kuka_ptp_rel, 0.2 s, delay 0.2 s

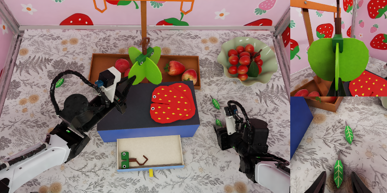R joints -1 76 12 20 -14 -13, 287 -272 26, 70 22 -68, 30 -95 0, 44. L joints -33 84 37 48 12 0, 352 41 254, 72 -70 2, -70 -72 0, 3. Camera 5 -6 867, 43 1 -90, 0 -100 -1

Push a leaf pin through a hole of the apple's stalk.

R: PTP_REL {A1 -0.07, A2 2.47, A3 -0.39, A4 2.97, A5 -0.05, A6 -0.04}
R: GRIP(43.8)
L: GRIP(0.0)
